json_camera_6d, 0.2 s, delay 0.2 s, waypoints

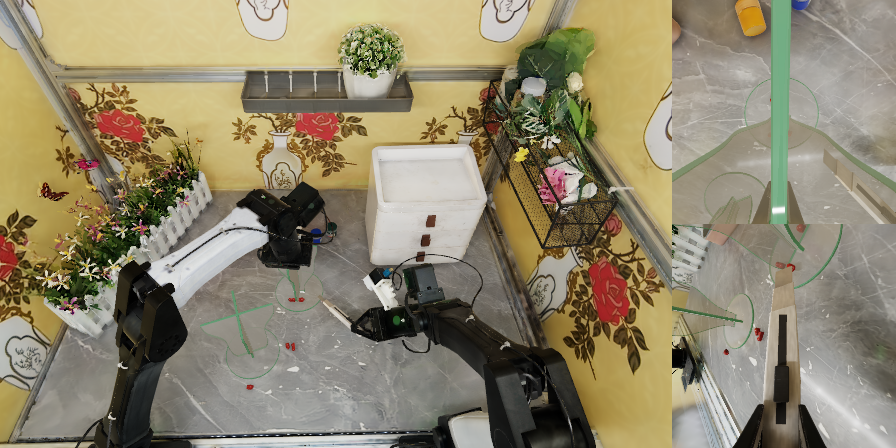R 52 227 856, -76 29 59, 64 11 77, 25. L -99 90 884, 3 44 90, 100 6 -6, 5. Camera 894, 1 -64 -76
{"right": {"position": [0.052, 0.227, 0.856], "rotation": [-0.156, -0.952, 0.262, 0.635, 0.106, 0.765], "gripper": 0.025}, "left": {"position": [-0.099, 0.090, 0.884], "rotation": [0.082, -0.894, 0.440, 0.996, 0.061, -0.062], "gripper": 0.005}}

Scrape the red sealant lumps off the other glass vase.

{"right": {"position": [0.052, 0.227, 0.857], "rotation": [-0.158, -0.951, 0.267, 0.632, 0.110, 0.767], "gripper": 0.000}, "left": {"position": [-0.104, 0.077, 0.883], "rotation": [0.041, -0.919, 0.392, 0.999, 0.037, -0.020], "gripper": 0.000}}
